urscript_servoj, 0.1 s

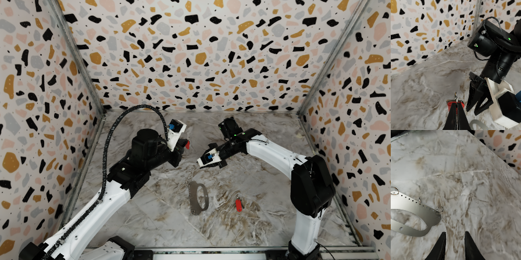R joints 31 112 88 -41 -46 -86, 317 30 143, -12 77 -63, 82 44 37, 23. L joints -28 64 55 -12 15 5, 317 95 291, 69 -64 -34, -68 -73 1, 2. Camera -115 75 875, 64 -2 -77, -1 -100 2
servoj([0.5376, 1.9496, 1.5307, -0.7235, -0.8083, -1.5033]) # right
rq_move(192) # right
servoj([-0.4846, 1.1199, 0.9654, -0.2074, 0.2641, 0.0879]) # left
rq_move(249) # left

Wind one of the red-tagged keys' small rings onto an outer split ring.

servoj([0.6062, 2.1886, 1.7221, -1.0966, -0.7883, -1.6580]) # right
servoj([-0.4763, 1.1360, 0.9696, -0.2367, 0.2888, 0.1099]) # left
rq_move(255) # left
